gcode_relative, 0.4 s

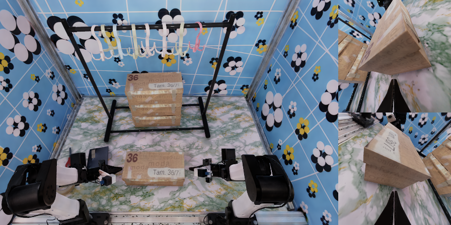R 217 -154 50, 21 91 -35, 87 -1 49, 0. L 217 195 48, 35 -86 -37, -72 0 -70, 0. Camera -118 -51 879, 64 1 -77, 0 -100 -1

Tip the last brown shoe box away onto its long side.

T1 G91 G1 X2.2 Y25.1 Z-0.9 A0.0 B-0.4 C-0.2 S0.0
T2 G91 G1 X-1.9 Y-20.8 Z-0.8 A-0.1 B-0.6 C1.9 S0.0
